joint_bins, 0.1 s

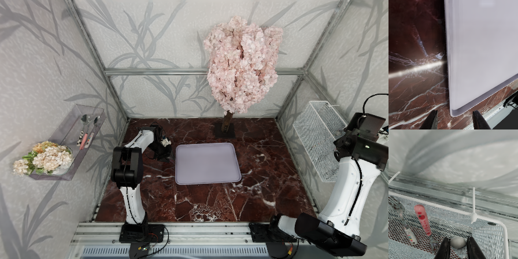R joints -32 74 101 -69 31 28, 208 -542 388, 23 -78 -58, -96 -28 -2, 17. L joints -3 116 87 -66 31 -4, 353 197 69, -13 -50 -86, 6 -87 50, 38. Camera -101 56 890, 64 0 -77, 0 -100 -1

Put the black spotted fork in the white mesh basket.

128 129 127 127 127 128 0 128 128 128 128 128 128 103
